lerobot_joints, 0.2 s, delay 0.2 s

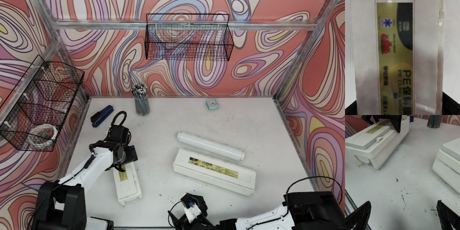R joints 92 87 25 27 46 27, 108 29 81, 70 59 -40, 65 -76 0, 94. L joints -10 81 50 -40 -10 -28, 299 282 72, 34 11 -93, 35 -94 2, 93. Camera -114 56 880, 64 0 -77, 0 -100 0
{"right_j1.pos": 92.5, "right_j2.pos": 87.3, "right_j3.pos": 25.1, "right_j4.pos": 26.5, "right_j5.pos": 46.5, "right_j6.pos": 27.0, "right_grip.pos": 100, "left_j1.pos": -9.7, "left_j2.pos": 81.0, "left_j3.pos": 49.8, "left_j4.pos": -39.7, "left_j5.pos": -9.7, "left_j6.pos": -28.0, "left_grip.pos": 99}

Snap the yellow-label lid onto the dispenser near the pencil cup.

{"right_j1.pos": 92.5, "right_j2.pos": 87.3, "right_j3.pos": 25.1, "right_j4.pos": 26.5, "right_j5.pos": 46.5, "right_j6.pos": 27.0, "right_grip.pos": 100, "left_j1.pos": -10.2, "left_j2.pos": 81.0, "left_j3.pos": 49.6, "left_j4.pos": -40.7, "left_j5.pos": -10.3, "left_j6.pos": -28.5, "left_grip.pos": 100}
